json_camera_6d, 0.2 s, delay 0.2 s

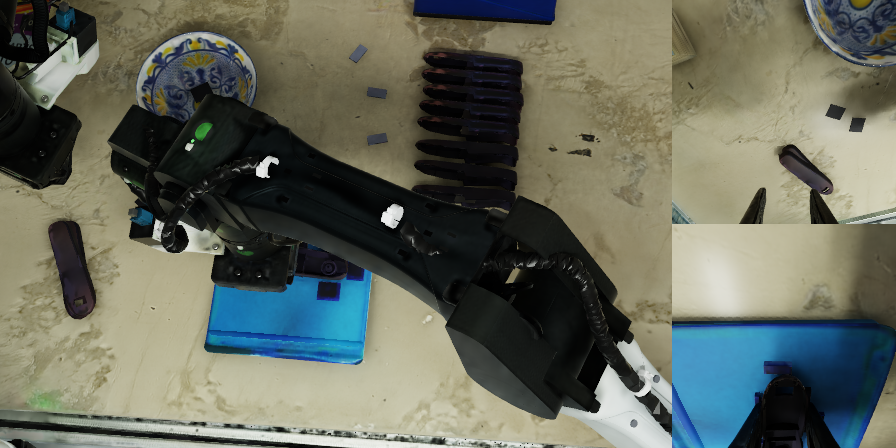R -58 31 860, 12 31 94, 13 -95 29, 30. L -264 -54 820, 5 31 95, 90 40 -17, 29. Camera 860, -4 -31 -95
{"right": {"position": [-0.058, 0.031, 0.860], "rotation": [-0.984, -0.082, 0.156, 0.125, -0.947, 0.294], "gripper": 0.030}, "left": {"position": [-0.264, -0.054, 0.820], "rotation": [0.436, -0.862, 0.260, 0.899, 0.402, -0.174], "gripper": 0.029}}

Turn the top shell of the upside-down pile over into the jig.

{"right": {"position": [-0.055, 0.029, 0.859], "rotation": [-0.985, -0.076, 0.156, 0.120, -0.946, 0.300], "gripper": 0.029}, "left": {"position": [-0.264, -0.053, 0.820], "rotation": [0.436, -0.862, 0.260, 0.899, 0.402, -0.174], "gripper": 0.028}}
